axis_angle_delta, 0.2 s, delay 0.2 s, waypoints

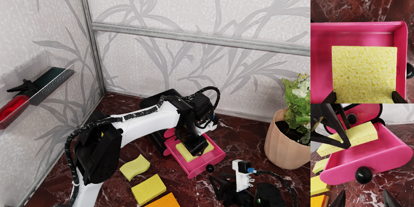R 298 -84 95, 66 71 -26, 63 -70 -33, 52. L 371 13 141, 24 -27 -93, -70 -71 2, 62. Camera -110 29 760, 72 20 -66, 27 -96 0

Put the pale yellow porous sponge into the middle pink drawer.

right position: 0.0 0.0 0.0; rotation: -0.92 -0.10 0.38 0.3; gripper: 5.2
left position: 1.0 -1.0 -1.4; rotation: -0.39 -0.92 0.02 2.6; gripper: 5.7
